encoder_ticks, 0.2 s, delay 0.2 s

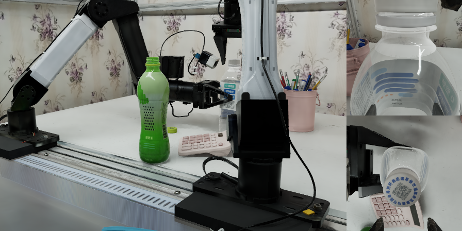R joints 31 109 108 -80 0 15, 332 -101 201, 15 9 -98, 28 -96 -5, 40. L joints -33 134 61 71 47 1, 369 -80 103, 18 -98 -2, -98 -18 0, 53. Camera -490 -482 265, 80 55 -22, 56 -83 0
2403,3291,3281,1137,2052,2220,40,1677,3571,2741,2853,2585,2064,53

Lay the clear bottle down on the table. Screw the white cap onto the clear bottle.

2408,3302,3358,1069,2055,2215,39,1683,3588,2754,2870,2602,2040,85
